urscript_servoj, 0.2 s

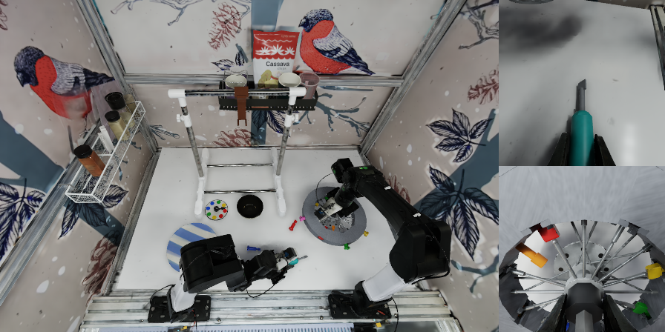R joints 10 95 79 -72 1 -112, 298 -261 131, 2 0 -100, 86 51 2, 32. L joints -69 111 27 56 2 -1, 143 -83 16, 28 -83 -48, -94 -34 3, 21. Camera -93 87 894, 63 -2 -77, -1 -100 1
servoj([0.1673, 1.6640, 1.3797, -1.2651, 0.0154, -1.9483]) # right
rq_move(173) # right
servoj([-1.2120, 1.9454, 0.4698, 0.9847, 0.0377, -0.0096]) # left
rq_move(202) # left

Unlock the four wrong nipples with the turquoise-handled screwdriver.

rq_move(255) # right
servoj([-1.2244, 1.9768, 0.4737, 1.0285, 0.0096, -0.0154]) # left
rq_move(255) # left
